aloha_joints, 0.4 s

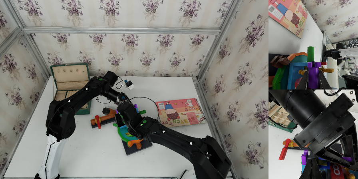R joints 48 88 60 -11 16 18, 321 -6 178, 72 39 -58, 43 -90 -8, 0. L joints -28 133 119 -59 64 8, 365 -61 167, -31 -85 -42, -55 -20 81, 16. Camera -113 -62 867, 65 -1 -76, 0 -100 2
[-0.492, 2.321, 2.075, -1.029, 1.117, 0.142, 0.19, 0.834, 1.529, 1.047, -0.187, 0.282, 0.313, 0.00]

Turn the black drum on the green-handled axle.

[-0.492, 2.320, 2.076, -1.029, 1.112, 0.147, 0.00, 0.867, 1.442, 1.038, -0.264, 0.310, 0.334, 0.00]
